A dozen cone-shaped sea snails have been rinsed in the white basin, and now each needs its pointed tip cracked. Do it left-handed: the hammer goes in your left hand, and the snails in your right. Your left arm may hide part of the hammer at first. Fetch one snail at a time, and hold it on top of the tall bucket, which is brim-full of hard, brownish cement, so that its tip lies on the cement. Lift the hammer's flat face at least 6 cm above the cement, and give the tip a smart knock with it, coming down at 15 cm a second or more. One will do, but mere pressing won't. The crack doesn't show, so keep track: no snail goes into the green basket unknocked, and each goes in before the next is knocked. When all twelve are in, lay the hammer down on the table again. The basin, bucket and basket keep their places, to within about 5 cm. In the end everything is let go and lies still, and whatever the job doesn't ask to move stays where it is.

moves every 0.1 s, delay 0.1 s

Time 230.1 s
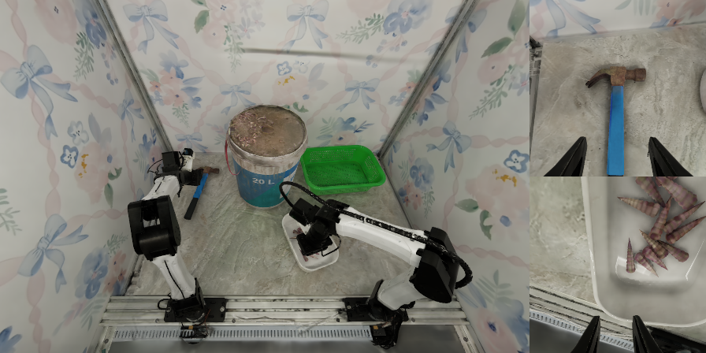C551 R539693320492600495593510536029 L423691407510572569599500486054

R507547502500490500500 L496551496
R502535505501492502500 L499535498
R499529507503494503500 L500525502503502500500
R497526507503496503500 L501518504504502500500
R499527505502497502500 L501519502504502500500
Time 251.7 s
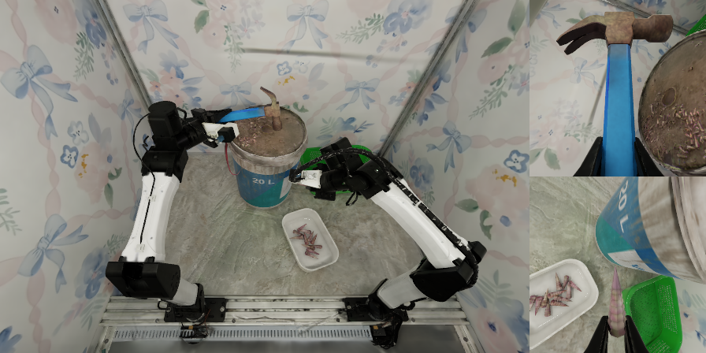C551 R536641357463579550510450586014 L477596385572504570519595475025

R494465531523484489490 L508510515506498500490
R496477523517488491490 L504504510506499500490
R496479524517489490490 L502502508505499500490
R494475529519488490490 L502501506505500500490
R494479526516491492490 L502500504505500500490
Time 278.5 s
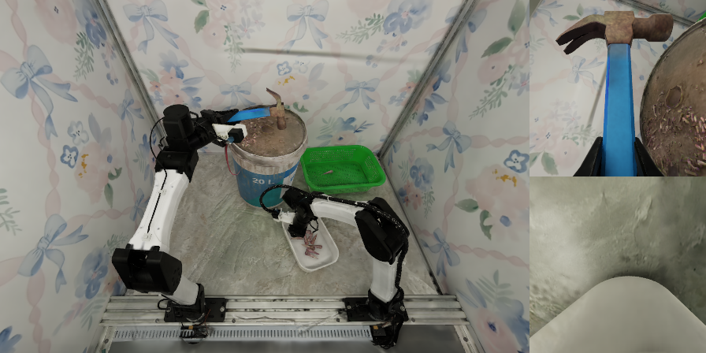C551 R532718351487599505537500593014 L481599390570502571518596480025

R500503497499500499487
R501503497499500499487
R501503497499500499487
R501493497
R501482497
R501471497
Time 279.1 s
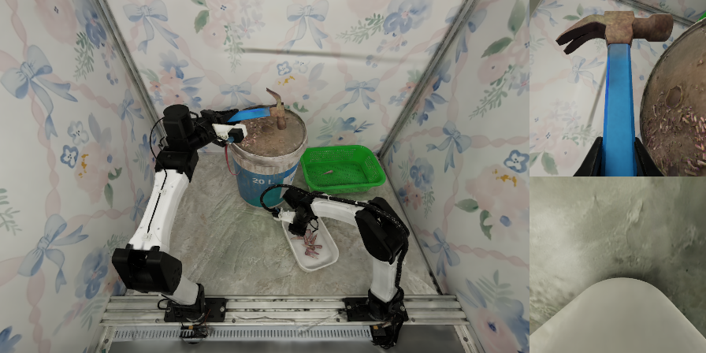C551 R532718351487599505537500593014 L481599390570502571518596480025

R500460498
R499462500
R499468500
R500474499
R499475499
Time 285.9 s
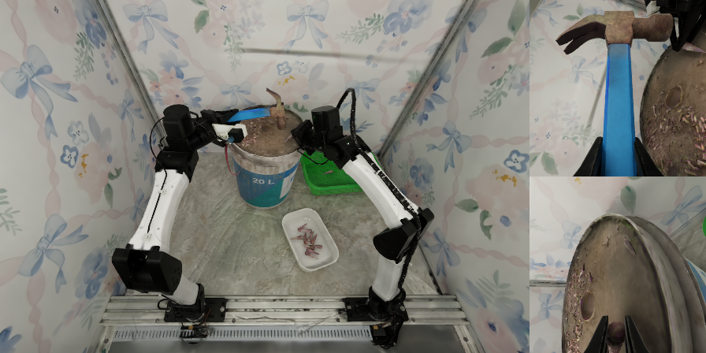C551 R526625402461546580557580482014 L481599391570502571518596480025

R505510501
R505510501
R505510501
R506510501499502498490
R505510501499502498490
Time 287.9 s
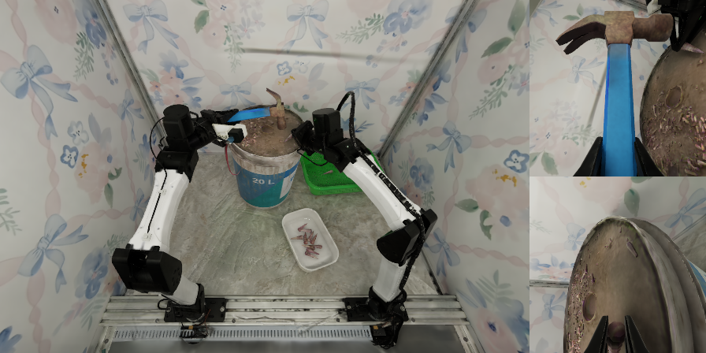C551 R527625402461543581557581484014 L481599391570502571518596480025

R501507501
R501507501
R501507501
R501507501
R501506501
R501507501
R501507501 L503500502
R501507501 L505500504
R501507501 L506501507
R501507501 L508501508
R501507501 L508499509
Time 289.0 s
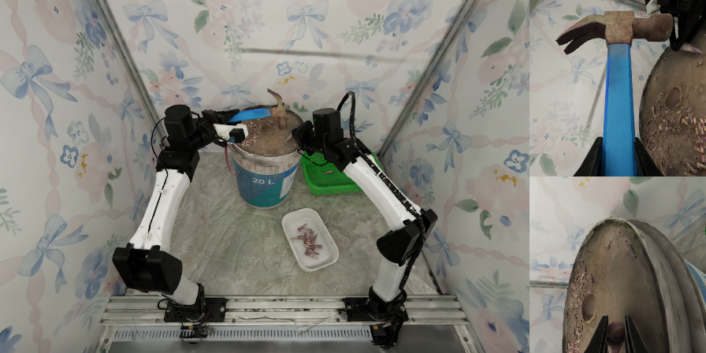C551 R527625402461543581557581484014 L482601391571503571518596478025

R501506501 L507496509
R501506501 L505492507
R501506501 L503489504503499499490
R501506501 L501488501503499499490
R501507501 L501488500503500499490
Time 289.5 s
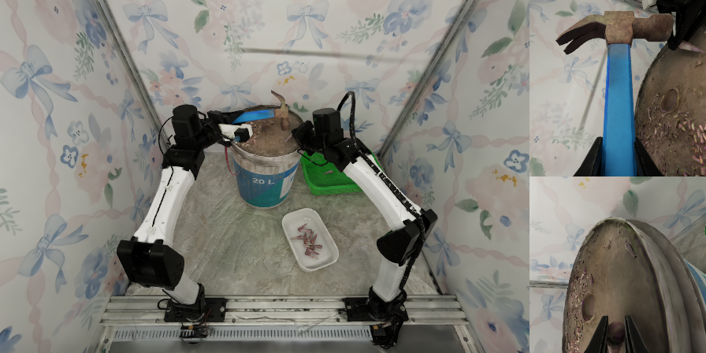C551 R527625402461543581557581484014 L484603394570504571518596477025

R500506501 L501487500504500499490
R500506501 L500487500504500499490
R501507501 L501489500503500499490
R500507501 L501492500
R500507501 L500497501
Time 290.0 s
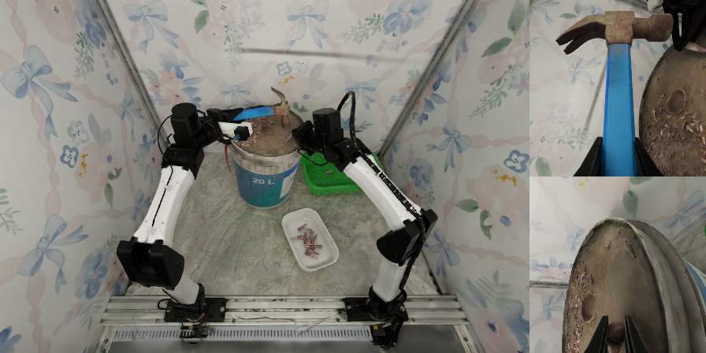C551 R527625402461543581557581484014 L484600394570502571518596480025

R500507501
R500506501 L500503501
R500506501 L500503501
R500506501
R500506501
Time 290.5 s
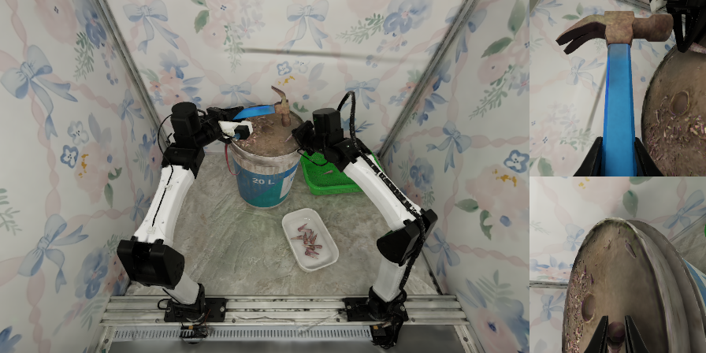C551 R527625402462543581557581484014 L485599394570501571519596480025

R500506501
R500506501 L501501500
R500506501 L502500500
R500506501 L502515500506500506490
R500506501 L502530500512500512490
R500506501 L501544500517500518490
R500506501 L500547497520500521490
R500506501 L500536493525500522490
R500506501 L500527489529501523490
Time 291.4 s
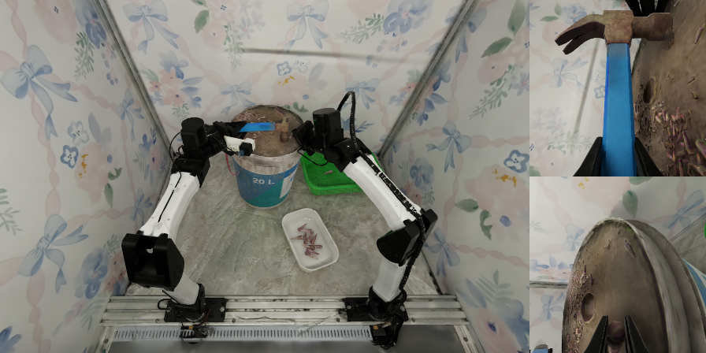C551 R527625402462543581557581484014 L485614395570500571504600495025

R500506501 L500516493514500516490
R500506501 L501505500499500507490
R500506501 L500494503487500500490
R500506501 L500496504487500499490
R500506501 L496489498486500495490
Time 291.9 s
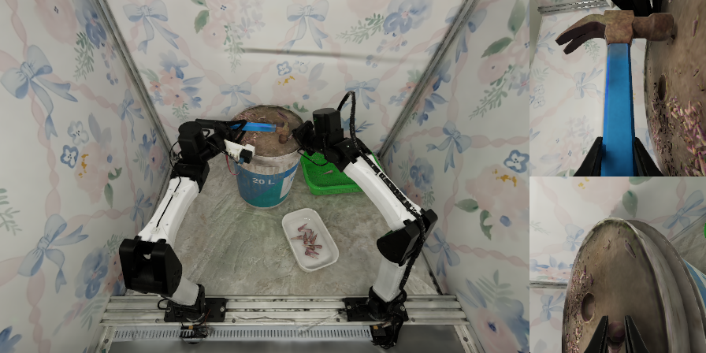C551 R527625402462543581557581484014 L486610394571496570497600508025

R500506501 L492488494485500492490
R500506501 L491487493484500491490
R500506501 L490486494486500491490
R500494501 L488486492483500488490
R500482501 L488487491479501484490
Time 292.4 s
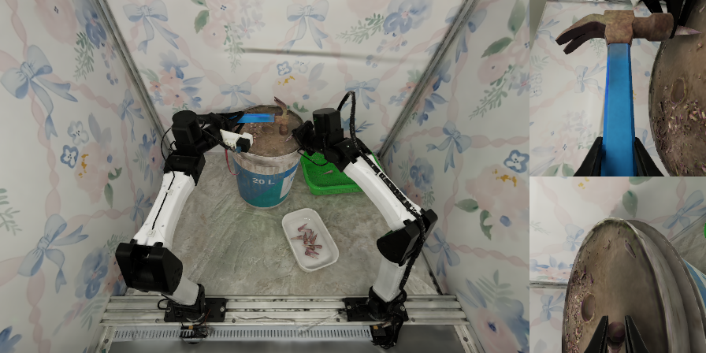C551 R527625402462544581557580483014 L484602392570498571506600497025

R499483501 L491493492482501488490
R498485500 L495498494487502492490
R496485498503499505490 L498504495491502496490
R494483499504499506490 L499507496493501498490
R494483499504499506490 L498506497494501499490
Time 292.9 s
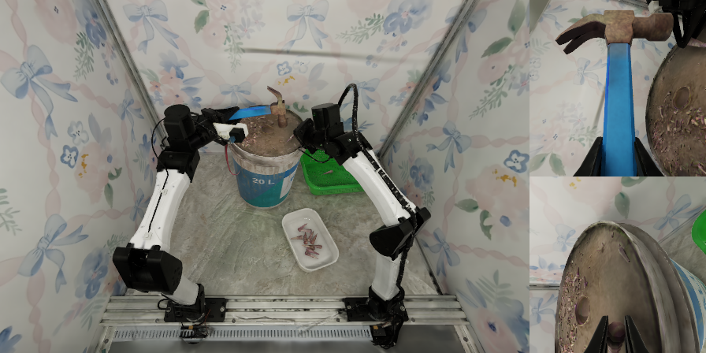C551 R529625403465550580561576479014 L482598391570499571518597484025

R494484499504499506490 L498506497495501500490
R494484499504499505490 L498504497497501500490
R494485499504499505490 L499501497
R494485499504499505490 L500498498
R494485499504498504490 L500497497
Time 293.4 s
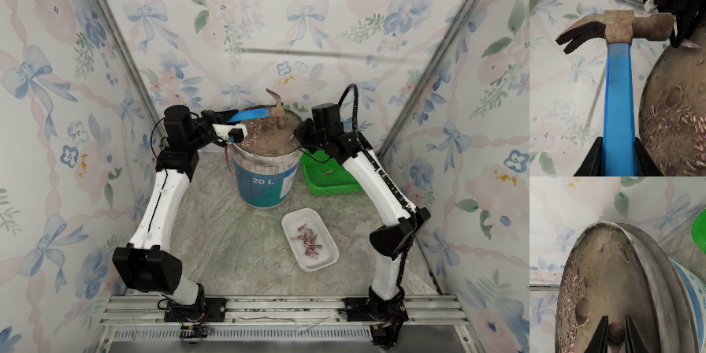C551 R529625402465550579561577478014 L481600391570502571519596479025

R494485499504498504490 L500497498
R494486499504498504490 L500497498
R495486499504498504490 L500497498
R496486500504499504490 L500497499
R496486500504499504490 L500497499
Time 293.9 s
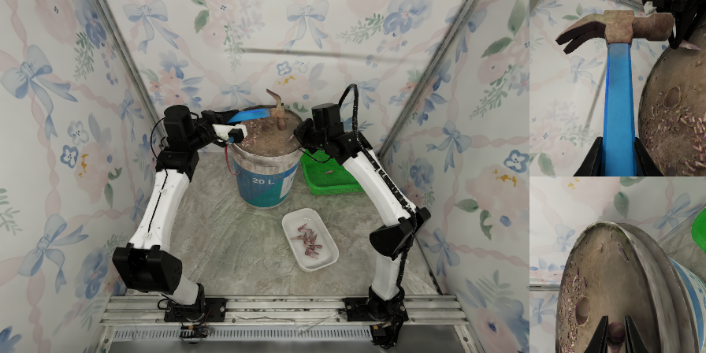C551 R529625402465550579560577478014 L481600391571502571519596479025

R497486501504499503490 L500497499
R498487501504499503490 L500497499
R498489501503499502490 L500497499
R499494500 L500497499
R500497500 L500497499
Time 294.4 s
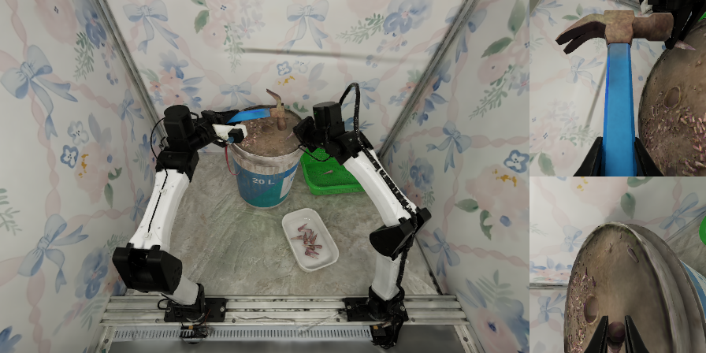C551 R528622403463546580558579481014 L481600391571502571519596479025

L500497499
R501502500 L500497499
R500502500 L500498499
R500502500 L500498499
L500498499
R500502500
hold
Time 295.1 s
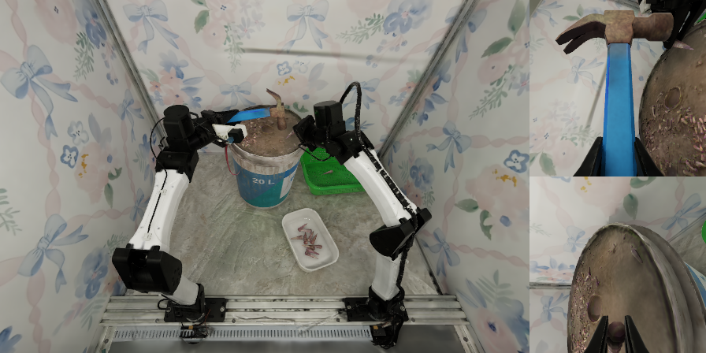C551 R528621403463546581558579482014 L481600390571502571519596479025

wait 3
R505495495500501500490
R511489491
R523485484499501496490
R534480478499501493490
R543475473499501490490
R548483475498500487490
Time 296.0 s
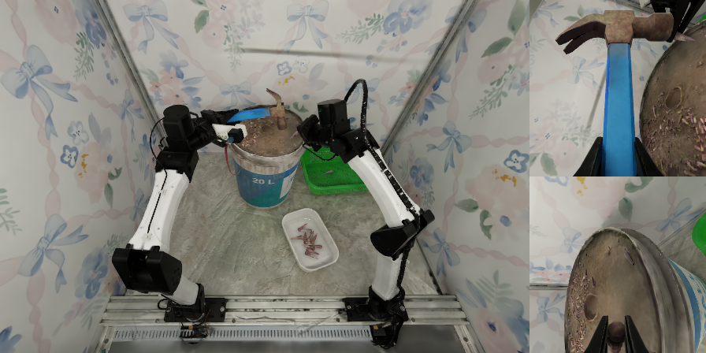C551 R533620401465549580560577479014 L481599390571501571519596480025

R548495479497500485490
R548510483494499483490
R541526491493499482490
R535537498492498482490
R527544504491496483490
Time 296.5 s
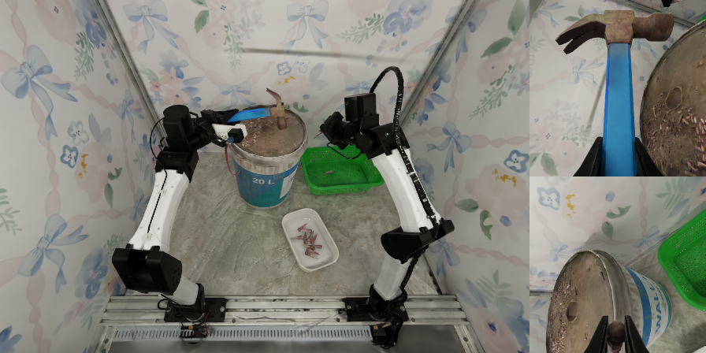C551 R553619397477556579573564475014 L481599390571501571519596480025

R522542509492495484490
R519540511494494485490
R516545514493493486490
R512549517492492486490
R510548519493492486490
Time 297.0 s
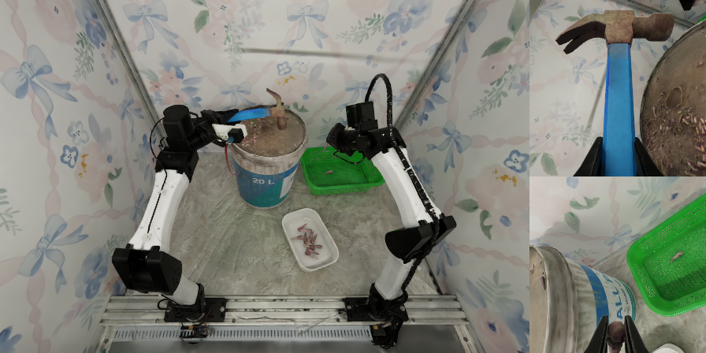C551 R561634401484567573584548474014 L481599390571501571519596480025

R509550520493491487490
R508552519492491487490
R509551519492491487490
R508551519493490488490
R508553517492489488490
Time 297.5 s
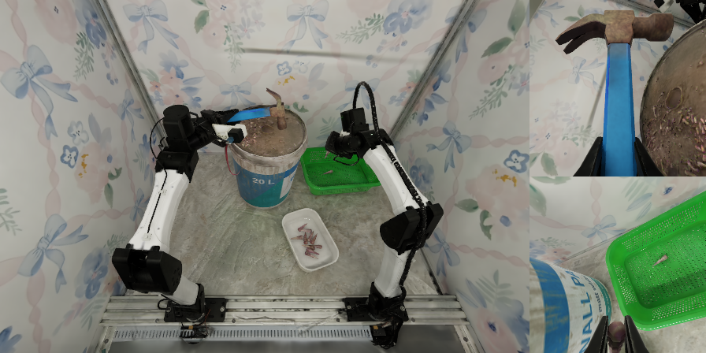C551 R565650408489575565592533478014 L481599390571501571519596480025

R508553516492489489490
R507554516492489489490
R507554514491489489490
R506555513491489490490
R507555512491488490490
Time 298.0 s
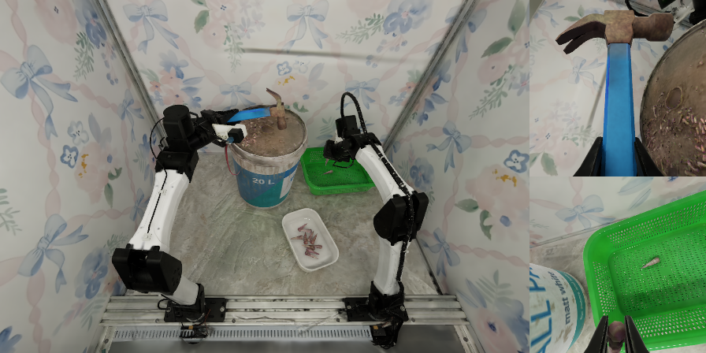C551 R569668414492582557597519487014 L481599390571501571519596480025

R507552511491488491490
R507550511492488491490
R506549510492487492490
R506548509492487492490
R506547509492487493490
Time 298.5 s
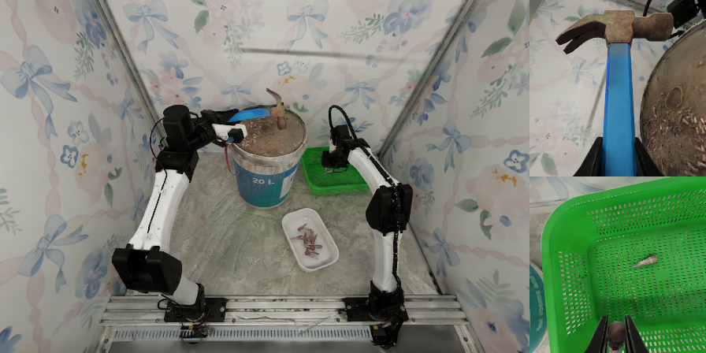C551 R572688418494589546600507499014 L481599390571501571519596480025

R506548507493488494490
R505550505492488494490
R504551503492489495490
R503548502494492497490
R502544500496495498490
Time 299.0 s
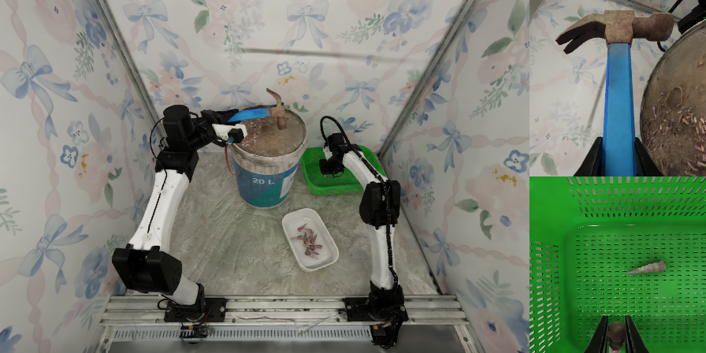C551 R574705422496592538599500511014 L481599390571501571519596480025

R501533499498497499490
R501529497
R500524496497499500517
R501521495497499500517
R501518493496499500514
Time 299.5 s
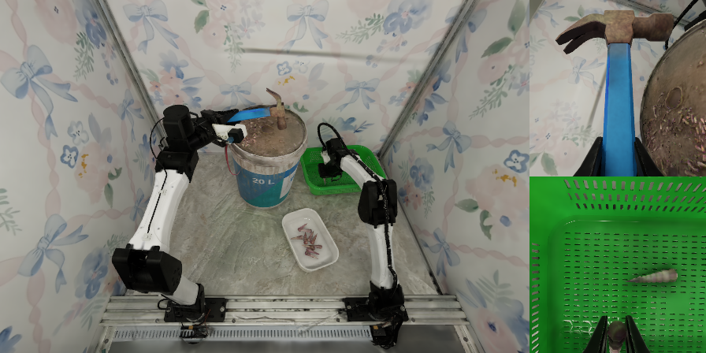C551 R574709423495592540599499513022 L481599390571501571519596480025

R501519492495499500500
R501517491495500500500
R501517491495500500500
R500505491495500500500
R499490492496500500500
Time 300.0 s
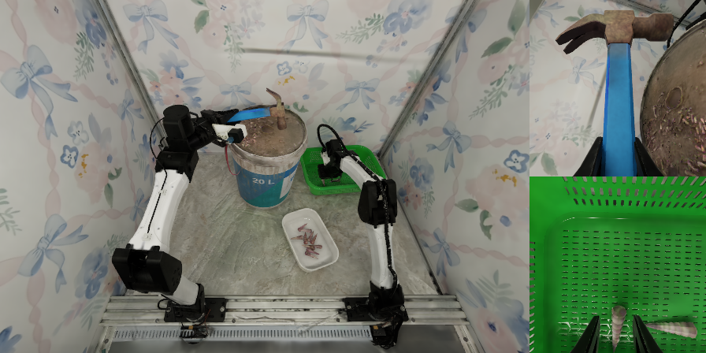C551 R574712422495592538599499513030 L481599390571501571519596480025

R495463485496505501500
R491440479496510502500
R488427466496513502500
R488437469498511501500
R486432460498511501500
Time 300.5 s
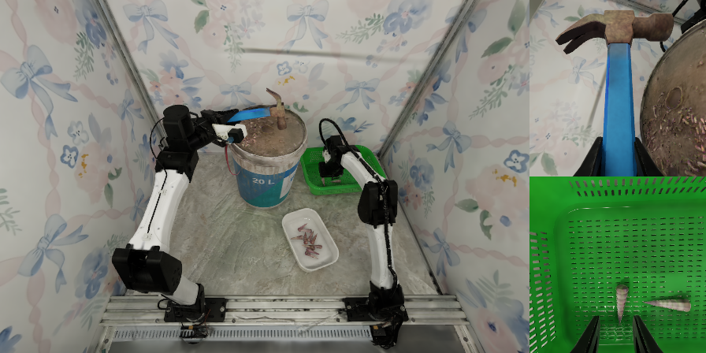C551 R573703417496594533600502507030 L481599390571501571519596480025

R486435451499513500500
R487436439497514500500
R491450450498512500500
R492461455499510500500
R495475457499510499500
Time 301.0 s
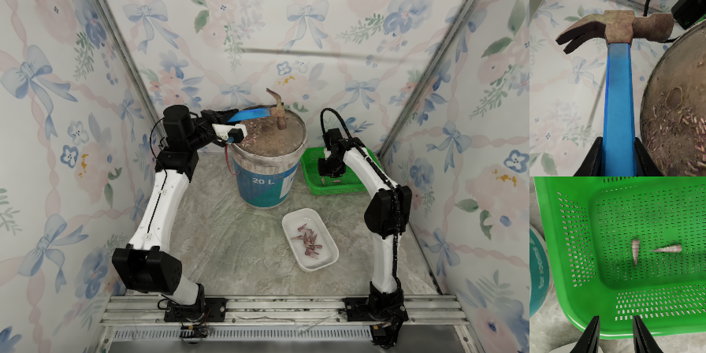C551 R566683402498595532600504497030 L481599390571501571519596480025

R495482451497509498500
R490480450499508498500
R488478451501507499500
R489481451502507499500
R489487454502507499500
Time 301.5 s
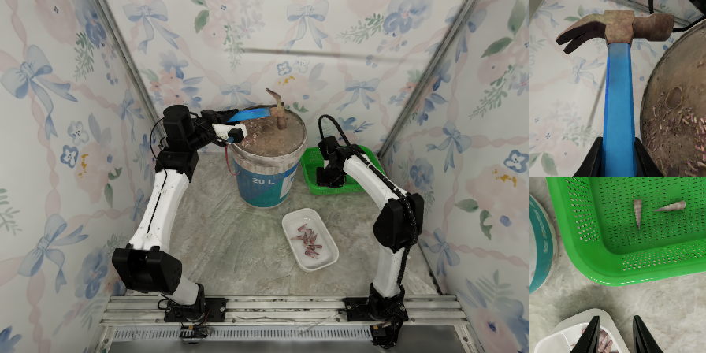C551 R562682384501597526600502490030 L481599390571501571519596480025

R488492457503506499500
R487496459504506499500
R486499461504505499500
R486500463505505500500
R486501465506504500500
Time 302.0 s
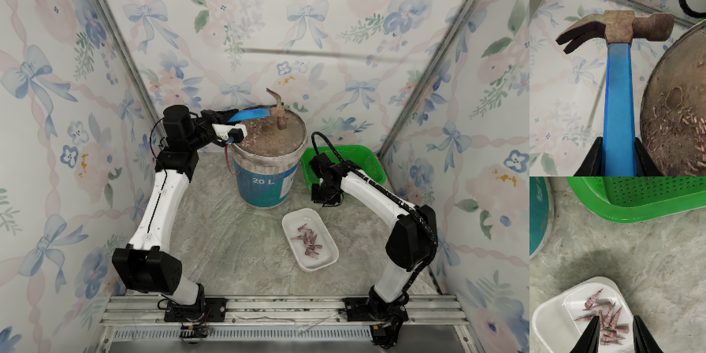C551 R555685366503597523599500489030 L481599390571501571519596480025

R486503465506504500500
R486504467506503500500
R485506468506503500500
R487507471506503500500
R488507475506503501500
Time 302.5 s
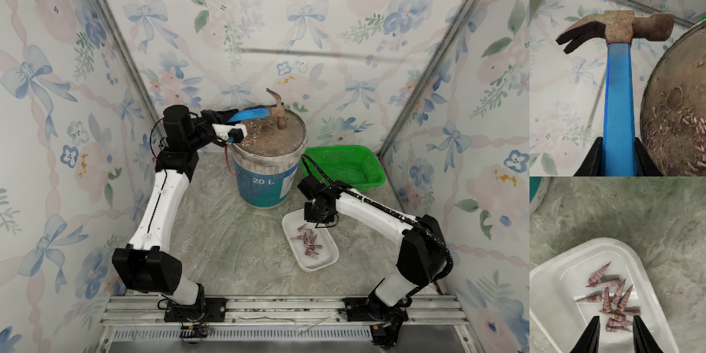C551 R548692350504597523600498491030 L481599390571501571519596480025

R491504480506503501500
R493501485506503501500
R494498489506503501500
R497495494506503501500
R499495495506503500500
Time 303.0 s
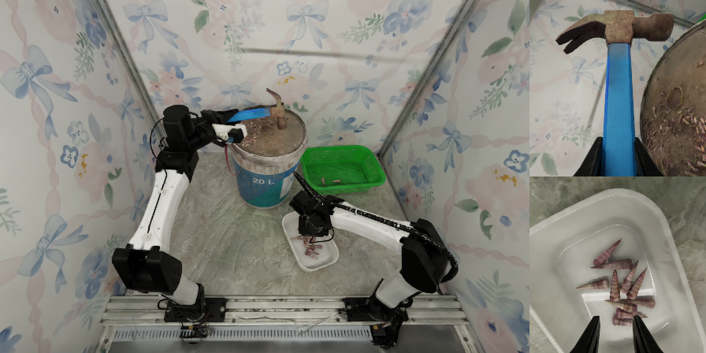C551 R543698342504597524600498492030 L481599390571501571519596480025

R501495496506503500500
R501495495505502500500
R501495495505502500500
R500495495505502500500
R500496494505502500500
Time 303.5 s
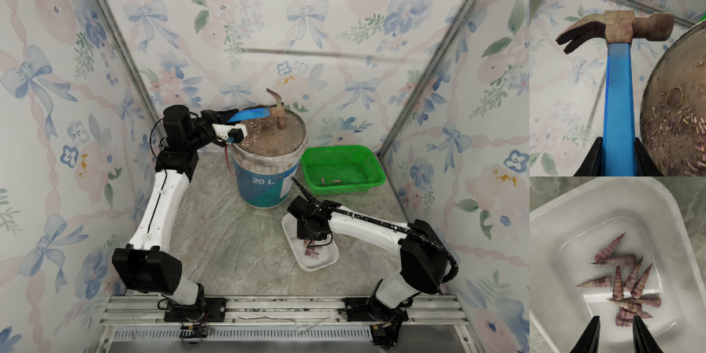C551 R543701340504597525600498491030 L481599390571501571519596480025

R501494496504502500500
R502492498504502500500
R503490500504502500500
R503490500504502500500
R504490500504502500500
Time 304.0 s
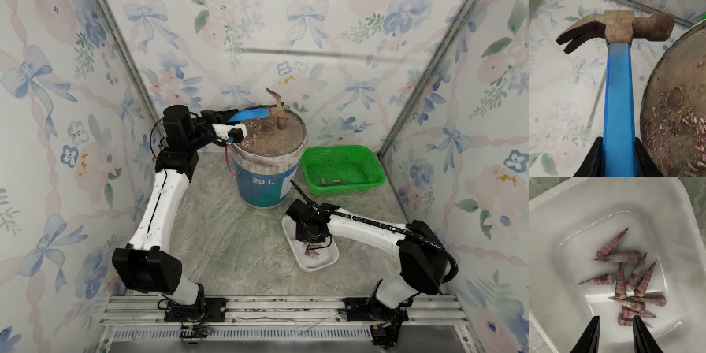C551 R542702339503597525600499491030 L481599390571501571519596480025

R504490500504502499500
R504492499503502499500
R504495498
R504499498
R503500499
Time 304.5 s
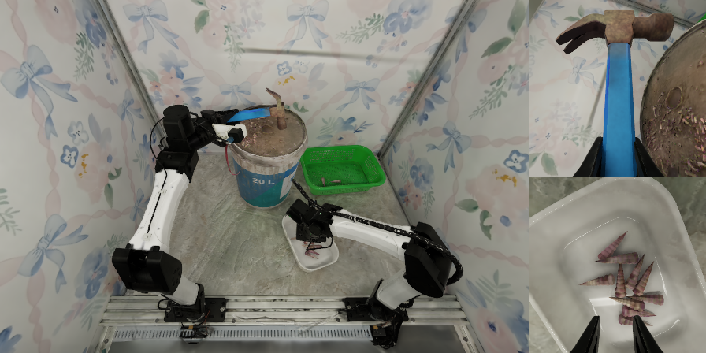C551 R542699339504596529599499489030 L481599390571501571519596480025

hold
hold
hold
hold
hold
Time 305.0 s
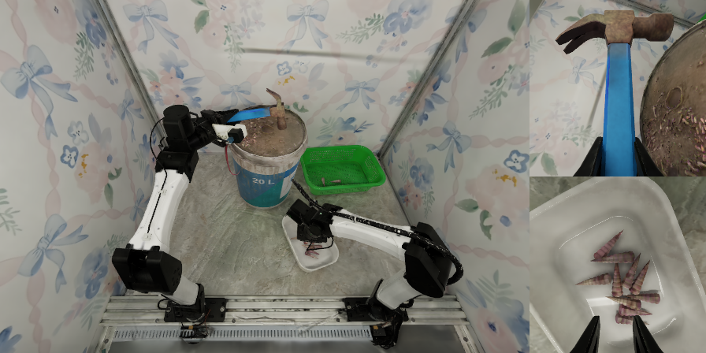C551 R543700339505596529599498489030 L481599390571501571519596480025

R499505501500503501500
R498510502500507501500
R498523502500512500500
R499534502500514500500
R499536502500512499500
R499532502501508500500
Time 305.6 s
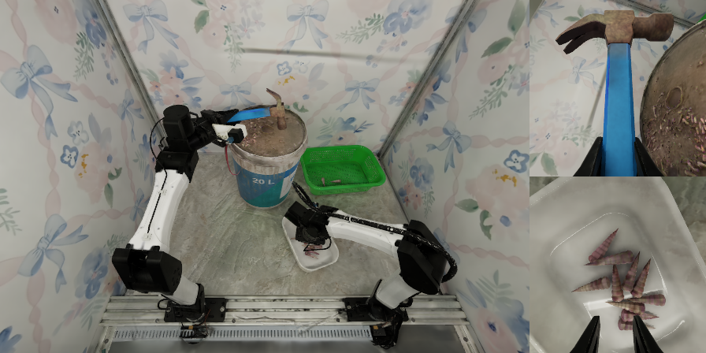C551 R544706338509596527597497478030 L481599390571501571519596480025

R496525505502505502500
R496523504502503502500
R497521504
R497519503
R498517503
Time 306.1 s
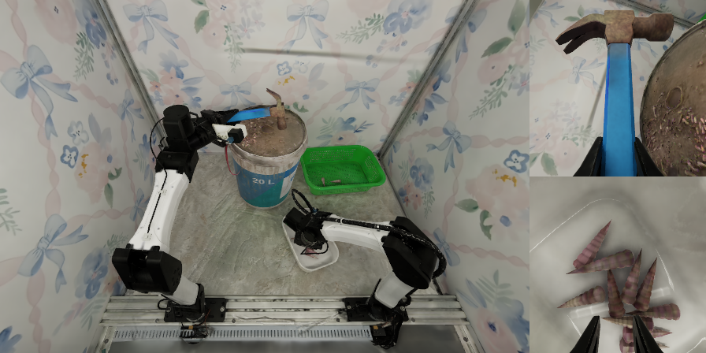C551 R543713339509596528596499474030 L481599390571501571519596480025

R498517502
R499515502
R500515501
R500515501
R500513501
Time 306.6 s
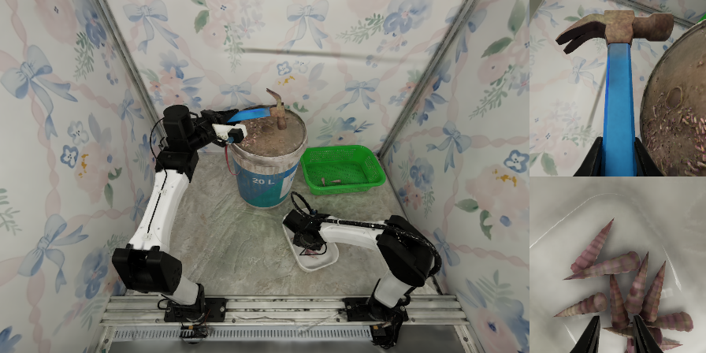C551 R543716339508596528596500473030 L481599390571501571519596480025

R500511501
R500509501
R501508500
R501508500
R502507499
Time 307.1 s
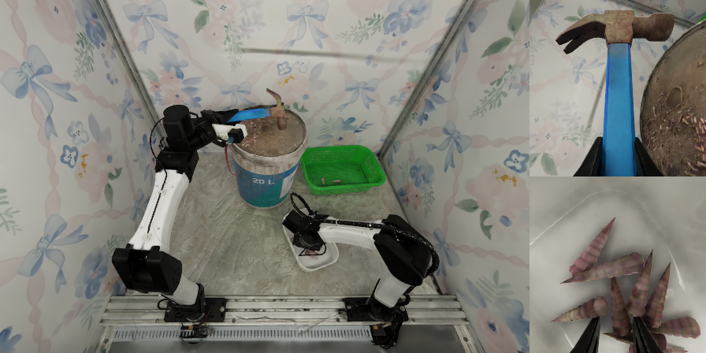C551 R542717340508595529596500473030 L481599390571501571519596480025

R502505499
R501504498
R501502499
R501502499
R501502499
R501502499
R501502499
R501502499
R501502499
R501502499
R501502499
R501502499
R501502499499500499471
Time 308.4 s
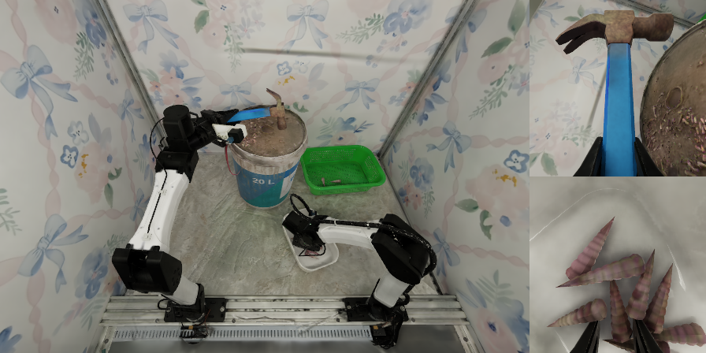C551 R542718340508595529596500473030 L481599390571501571519596480025

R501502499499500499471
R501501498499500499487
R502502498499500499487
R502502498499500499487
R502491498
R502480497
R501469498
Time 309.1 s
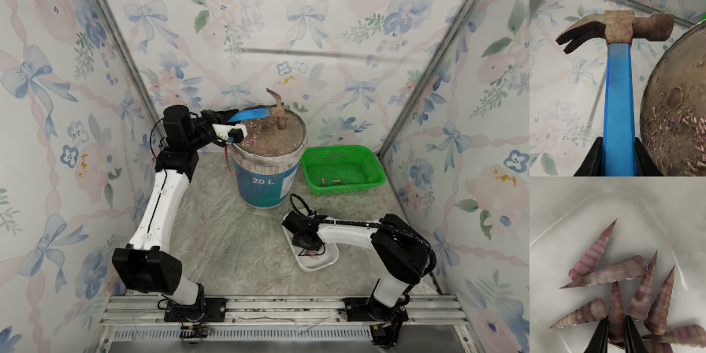C551 R542718340509595529596499473014 L481599390571501571519596480025

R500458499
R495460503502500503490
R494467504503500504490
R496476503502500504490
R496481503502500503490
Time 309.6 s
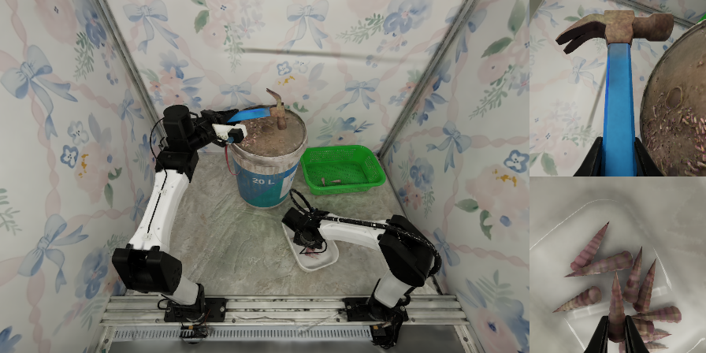C551 R544713339512596526596495473014 L481599390571501571519596480025

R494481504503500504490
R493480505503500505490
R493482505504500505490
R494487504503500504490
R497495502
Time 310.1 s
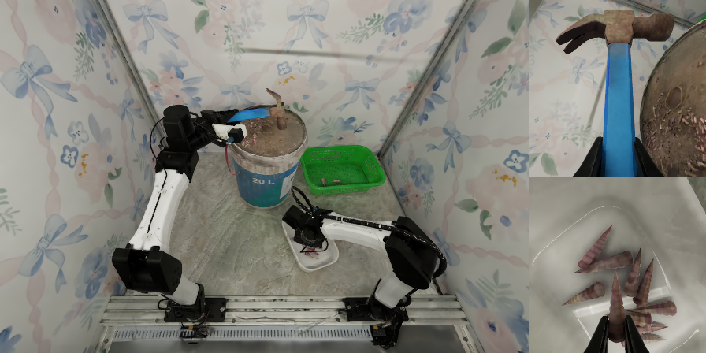C551 R543709339509596528596498473014 L481599390571501571519596480025

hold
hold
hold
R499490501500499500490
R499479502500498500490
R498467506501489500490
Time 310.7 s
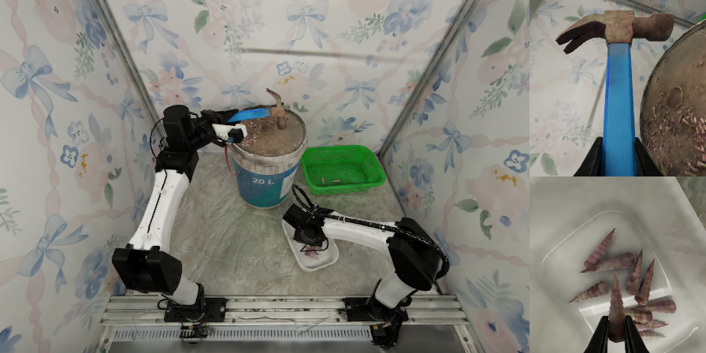C551 R542706340509596528596499473014 L481599390571501571519596480025

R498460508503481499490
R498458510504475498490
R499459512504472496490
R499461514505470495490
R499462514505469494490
